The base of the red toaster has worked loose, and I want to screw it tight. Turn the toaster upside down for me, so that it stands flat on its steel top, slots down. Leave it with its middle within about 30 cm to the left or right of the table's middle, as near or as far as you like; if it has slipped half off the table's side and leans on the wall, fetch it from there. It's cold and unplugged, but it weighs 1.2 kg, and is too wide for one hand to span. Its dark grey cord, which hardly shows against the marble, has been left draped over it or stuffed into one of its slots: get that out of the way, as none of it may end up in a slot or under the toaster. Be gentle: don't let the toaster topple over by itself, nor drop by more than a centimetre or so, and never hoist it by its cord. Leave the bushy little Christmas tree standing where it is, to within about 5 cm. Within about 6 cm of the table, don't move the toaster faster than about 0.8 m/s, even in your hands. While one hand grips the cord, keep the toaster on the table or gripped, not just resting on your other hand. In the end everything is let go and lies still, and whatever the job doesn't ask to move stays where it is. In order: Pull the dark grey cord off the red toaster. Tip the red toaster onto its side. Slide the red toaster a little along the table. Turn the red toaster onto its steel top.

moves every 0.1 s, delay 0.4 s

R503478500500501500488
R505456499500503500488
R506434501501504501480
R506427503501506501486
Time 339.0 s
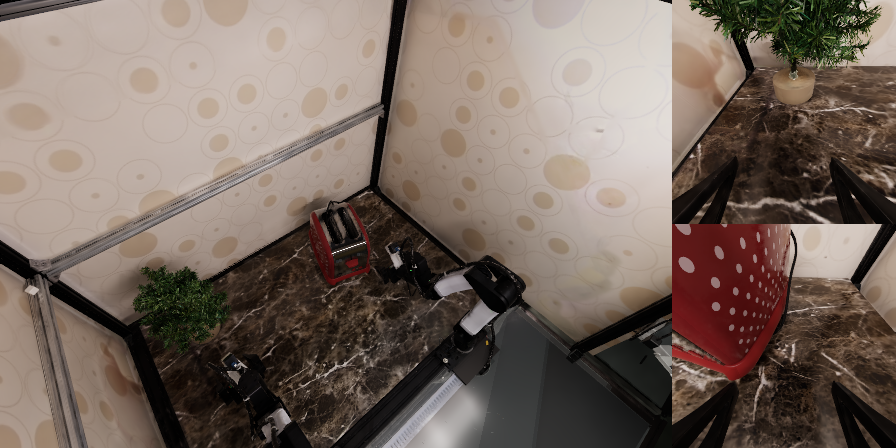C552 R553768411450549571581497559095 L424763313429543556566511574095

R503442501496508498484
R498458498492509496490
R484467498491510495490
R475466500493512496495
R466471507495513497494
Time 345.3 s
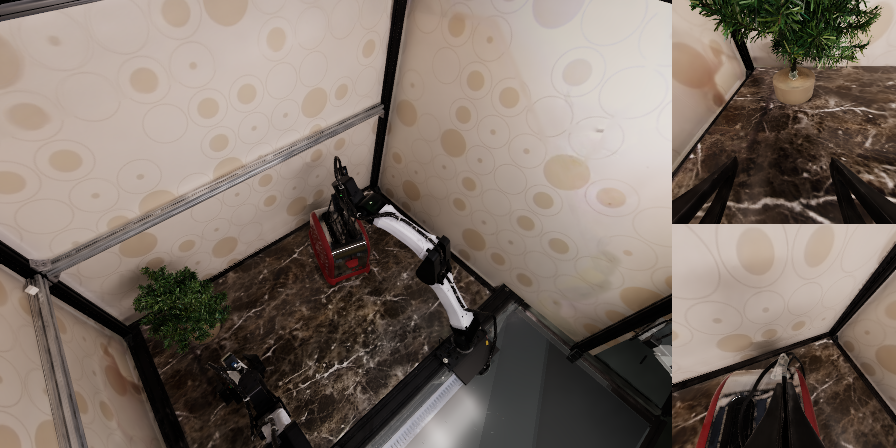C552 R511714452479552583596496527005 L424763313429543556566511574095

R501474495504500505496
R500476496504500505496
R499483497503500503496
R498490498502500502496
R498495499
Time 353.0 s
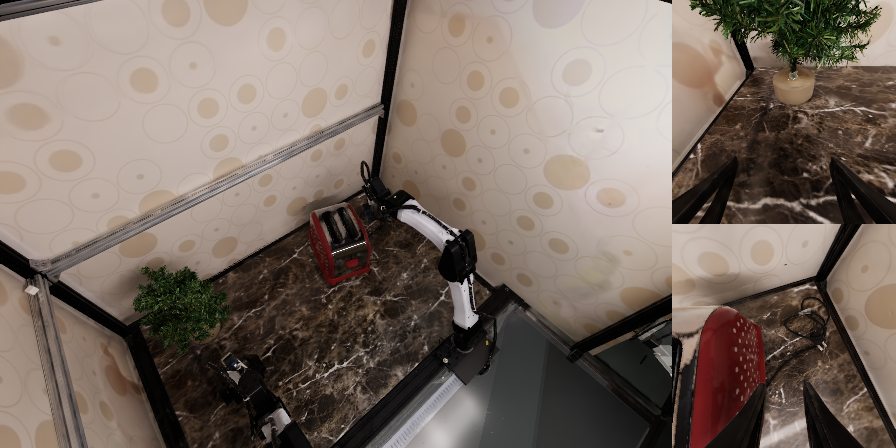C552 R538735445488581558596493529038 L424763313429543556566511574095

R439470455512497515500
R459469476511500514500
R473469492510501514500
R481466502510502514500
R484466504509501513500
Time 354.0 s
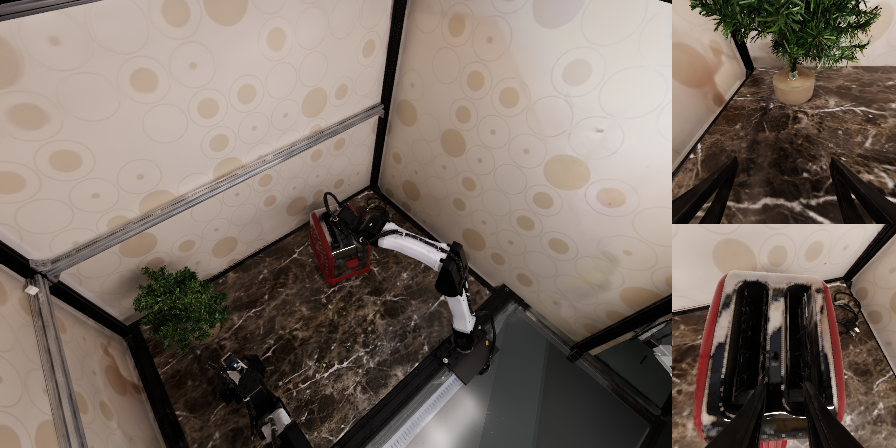C552 R515732419485577563594491534038 L424763313429543556566511574095

R492475499504499507500
R495481498503499505500
R497490499
R500500499
R501505500
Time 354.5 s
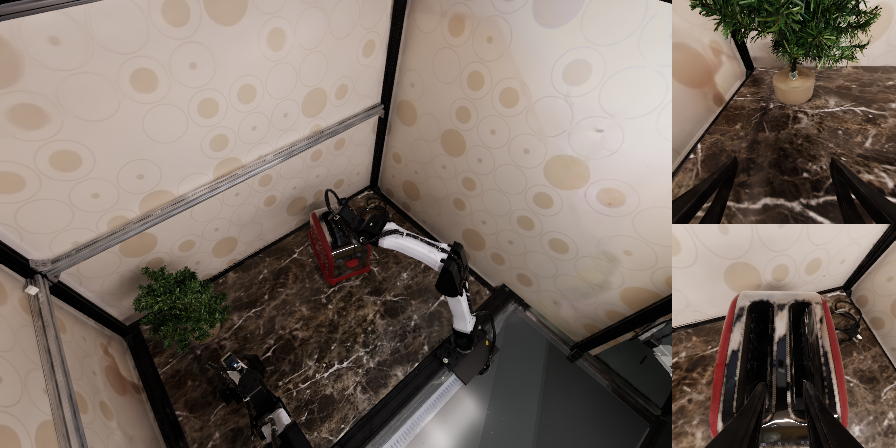C552 R512728421480572567594496533038 L424763313429543556566511574095

R501505499
R501505500
R501505500
R501505500
R501505499
R501505499
R501505500
R501505500
R501505499
R501504499
R500504500
R500503500
R500502500
R499510505
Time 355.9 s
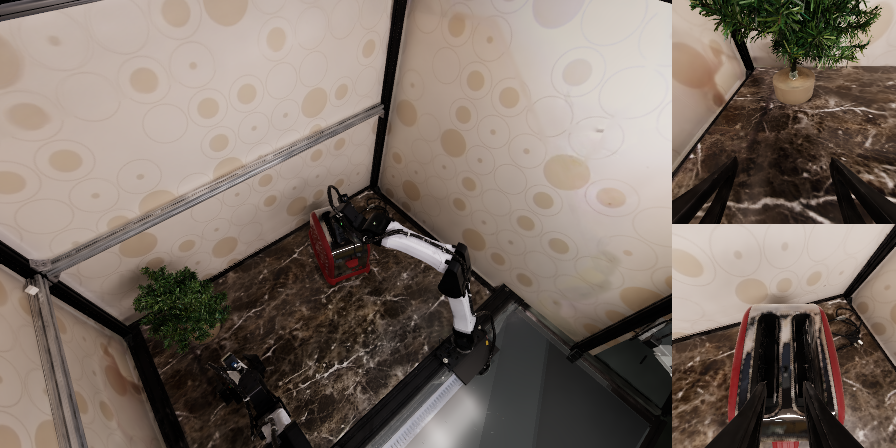C552 R511723421477569569594499533038 L424763313429543556566511574095

R497518511498499499500
R495525516
R492528520498498500500
R492531520
R492529517
R491526513
R490523511501498502500
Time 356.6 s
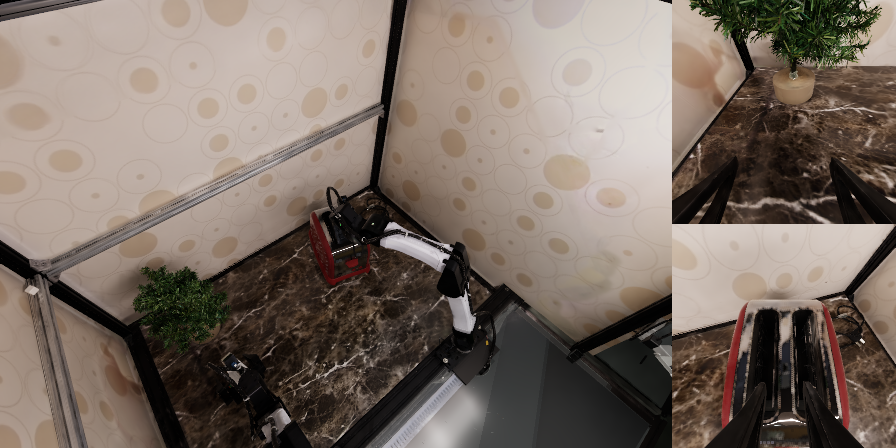C552 R511727422478570567594498533038 L424763313429543556566511574095

R491519509501498502500
R493516508
R494511507
R495507507
R496505507500499502462
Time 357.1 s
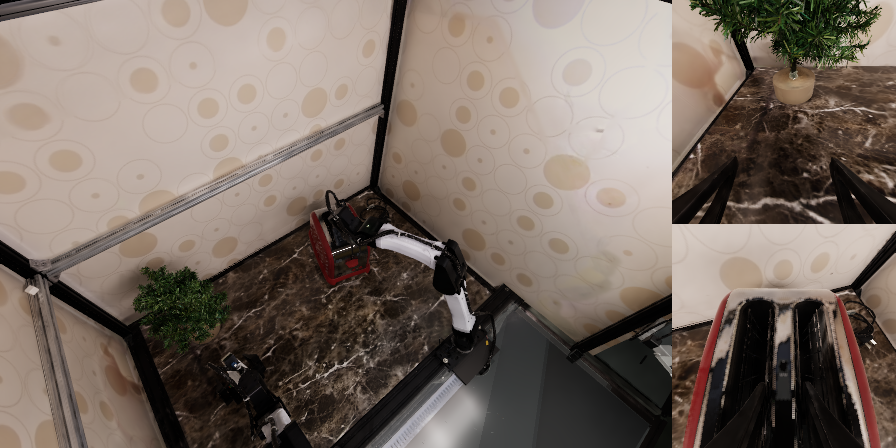C552 R510737426478572566594497534038 L424763313429543556566511574095

R497506506500499501462
R496506505500499501475
R496506506500499501475
R496506506500499501475
R494493506
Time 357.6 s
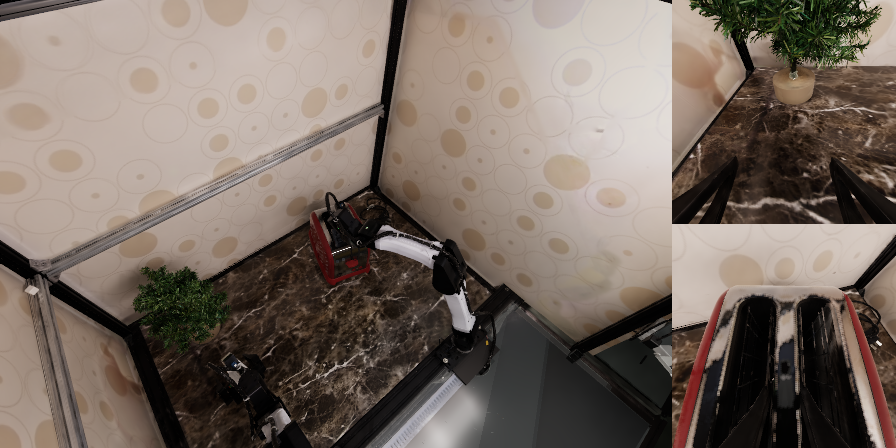C552 R510739426477571567594498534026 L424763313429543556566511574095

R492480506502499500490
R490470503503499497490
R488460500505499494490
R490457496507499491490
R491454490509499488490
R496457490510499492490
R501460493509499495490
R506461497508499499490
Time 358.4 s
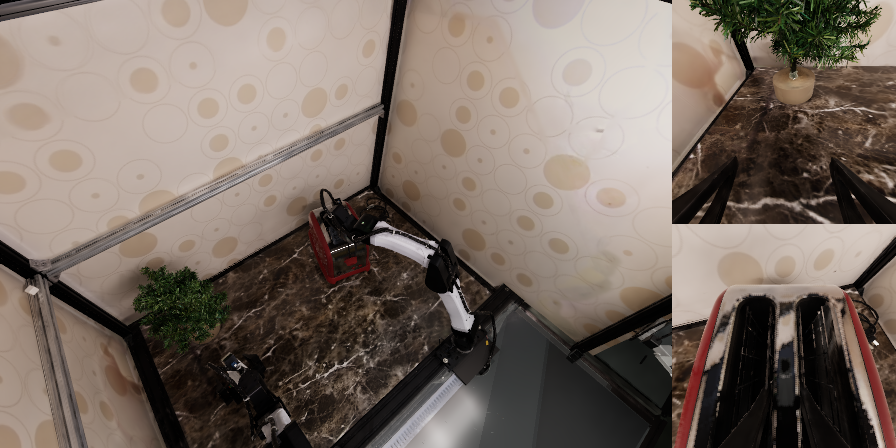C552 R508737427481574564594494534026 L424763313429543556566511574095

R506461501508500500490
R505462502509500501490
R505462503509500501490
R504463505509501502490
R503465506509501503490
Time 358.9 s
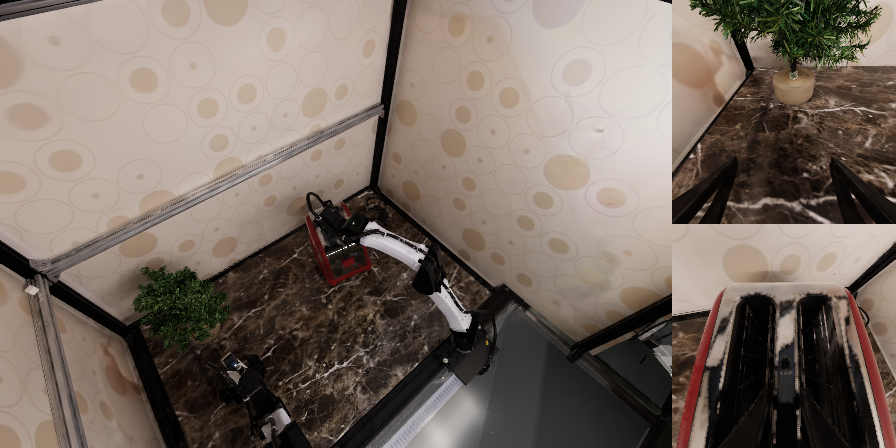C552 R504735424487575564592485535026 L424763313429543556566511574095

R501467509510502505490
R497470513510504508490
R496471513510504509490
R495472512510504510490
R494475510508503509490
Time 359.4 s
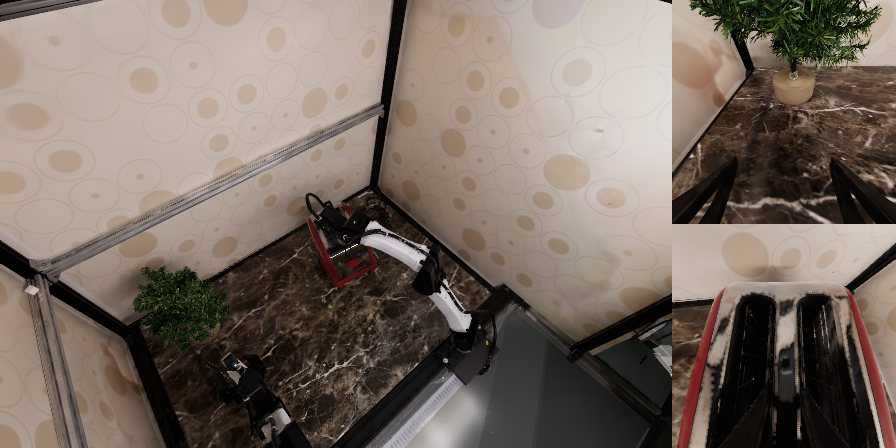C552 R507733421490577563590480539026 L424763313429543556566511574095

R495478508506502509490
R496481505505502508490
R497485503503501506490
R498491503502501505490
R498499502
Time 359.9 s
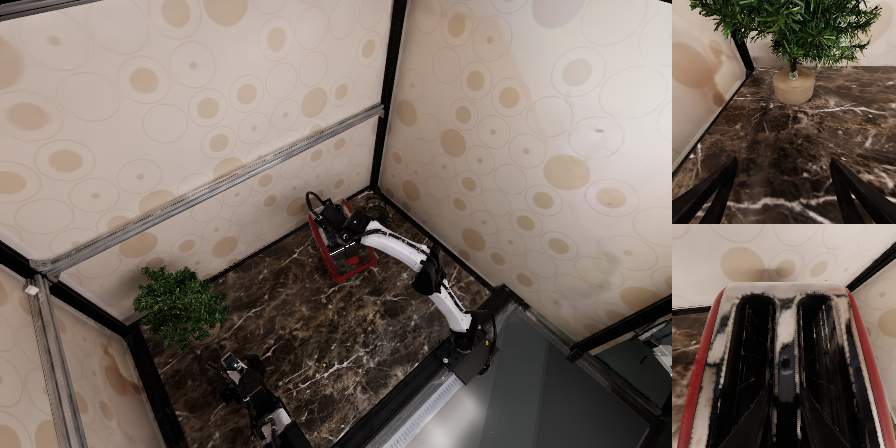C552 R506731423491574567591479536026 L424763313429543556566511574095

R497505501
R497508499
R498509499
R498509499
R498508494499496496490
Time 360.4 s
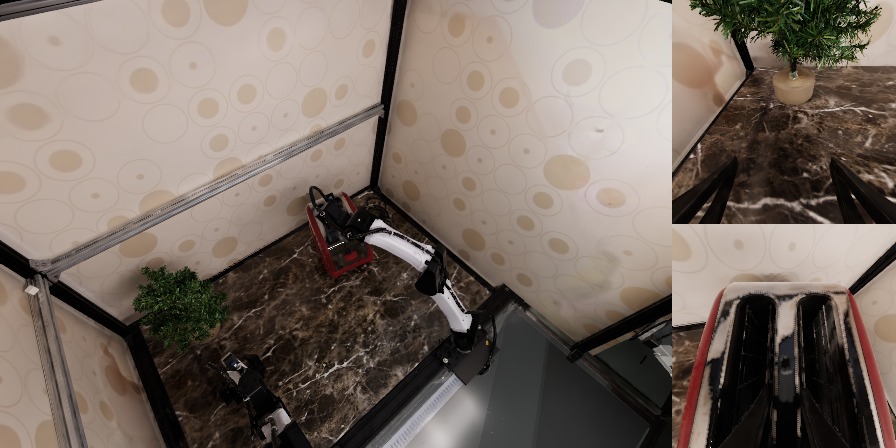C552 R506724424487569571592483534026 L424763313429543556566511574095

R496506488500492493490
R496503483502488489490
R496494477504484487490
R494486474507482486490
R493480475509482485490
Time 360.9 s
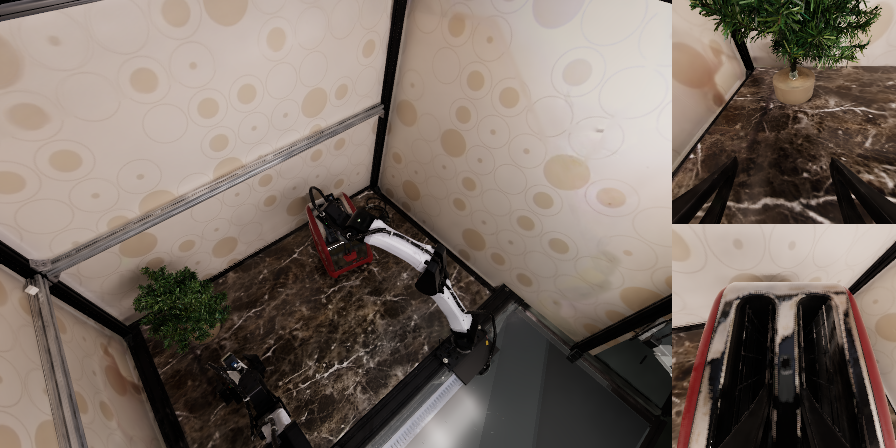C552 R506726424487570570592482534026 L424763313429543556566511574095

R493479477512482484490
R494484479513483483490
R497490479515483480490
R498493480516484479490
R497496480517484478490
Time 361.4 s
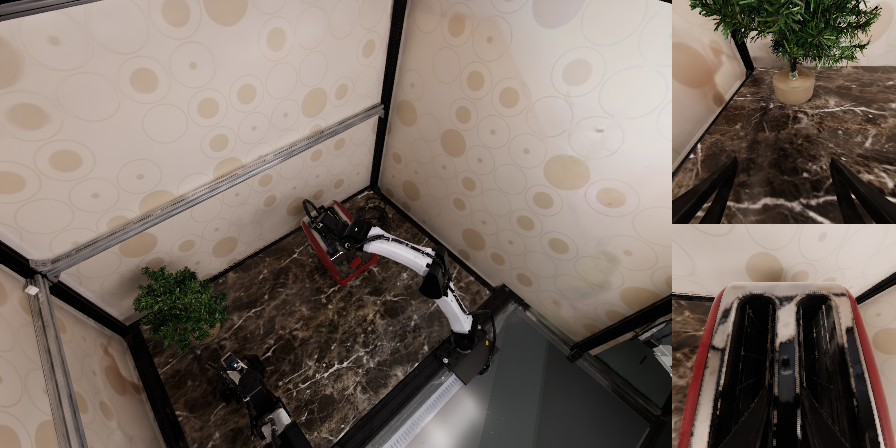C552 R503728416485571569581469550026 L424763313429543556566511574095

R495495481519484478490
R495495481521484479490
R495494481522484480490
R496493483524484481490
R496492484525485481490
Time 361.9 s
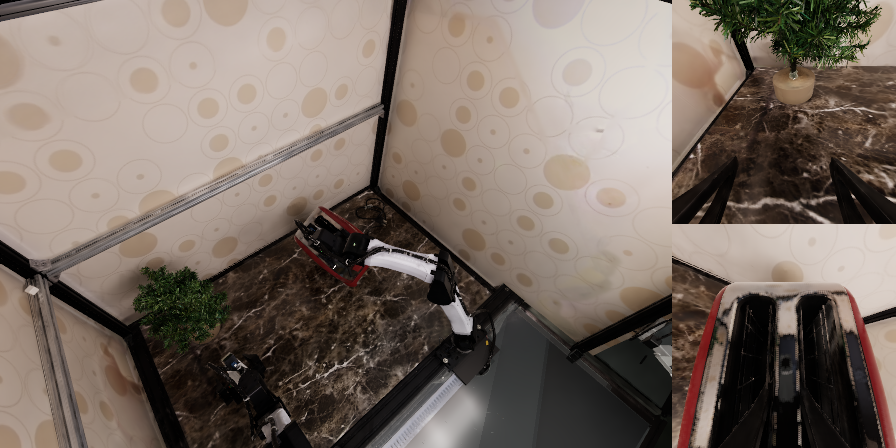C552 R499728406481565573561449561026 L424763313429543556566511574095

R495492486527486483490
R495492487528487484490
R494493488529488485490
R494493489529488486490
R493496489529489487490
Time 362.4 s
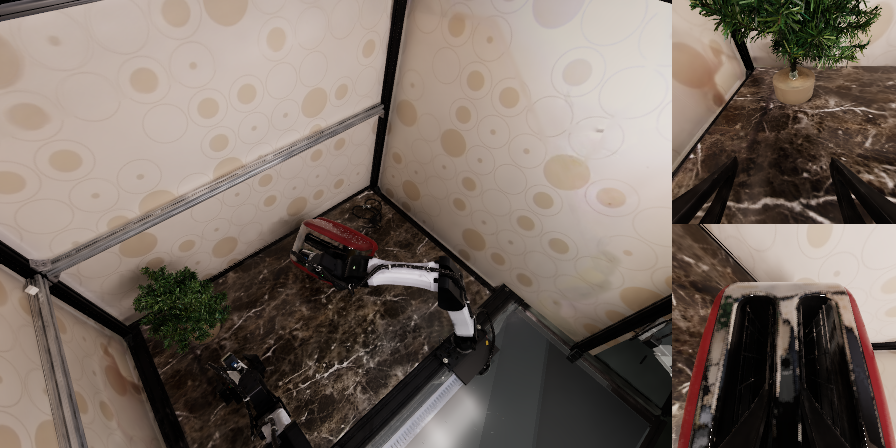C552 R496734395473556578534430563026 L424763313429543556566511574095

R492500489529489488490
R491503489528489490490
R490505488527489491490
R489507489526489492490
R487510489526489493490
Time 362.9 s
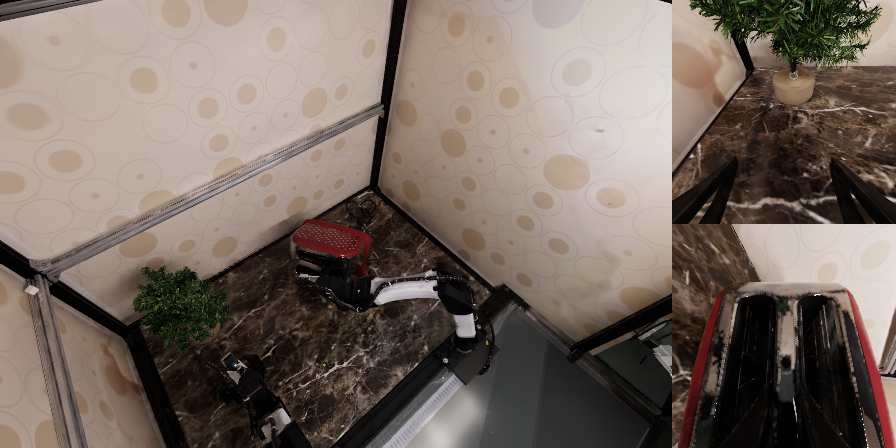C552 R494740388463540584511412547026 L424763313429543556566511574095

R484515490526489495490
R483521490525489495490
R484524489524489495490
R484524488523488496490
R484521488517489499490
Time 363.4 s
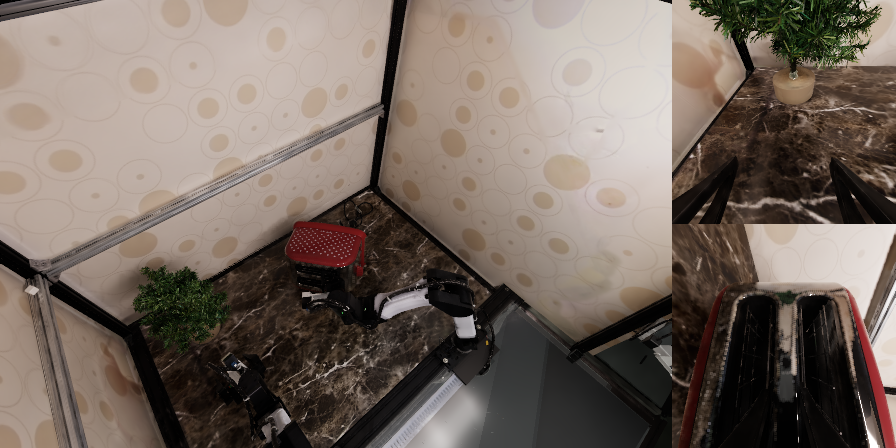C552 R493745383453522586498403524026 L424763313429543556566511574095

R484517488512489501490
R485512488508489501490
R485514487506489501490
R484517487505488500490
R483520486504487499490
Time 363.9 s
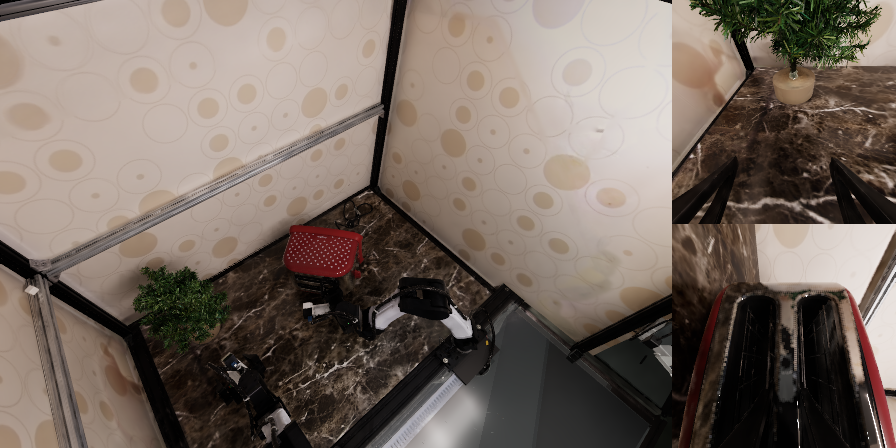C552 R492755383451507587492400503026 L424763313429543556566511574095

R482523486504486498490
R481523485503486498490
R480523485503485499490
R480523485502485499490
R480523485502485498490
